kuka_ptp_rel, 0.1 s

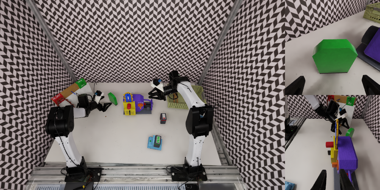R joints 8 115 107 -65 -65 -72, 403 -93 241, -1 91 -41, 100 1 0, 24. L joints 7 116 58 27 47 23, 488 242 76, 66 -66 -36, -70 -72 2, 92. Camera -111 -40 878, 63 0 -78, -1 -100 0

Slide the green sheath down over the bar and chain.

R: GRIP(23.9)
L: PTP_REL {A1 0.03, A2 -0.01, A3 0.10, A4 -0.07, A5 0.03, A6 0.01}
L: GRIP(92.8)
